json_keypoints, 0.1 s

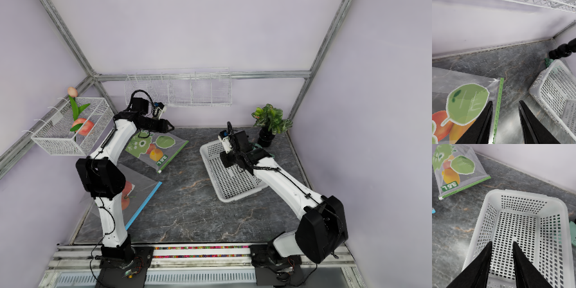R 372 -107 190, 57 36 -74, 50 -87 -4, 35. L 546 184 206, 49 -50 -72, -38 -86 33, 38. Camera -52 -61 791, 64 -1 -77, -2 -100 0
{"right": {"points": [302.8, -150.4, 278.4, 357.8, -83.1, 191.1, 385.3, -130.8, 189.0]}, "left": {"points": [486.7, 242.9, 291.7, 534.8, 158.5, 215.5, 556.9, 208.6, 196.1]}}

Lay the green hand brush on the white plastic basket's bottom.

{"right": {"points": [317.2, -222.0, 261.8, 358.6, -155.9, 166.5, 396.5, -195.9, 171.4]}, "left": {"points": [479.9, 243.0, 296.2, 527.5, 160.0, 218.1, 548.3, 210.9, 198.5]}}
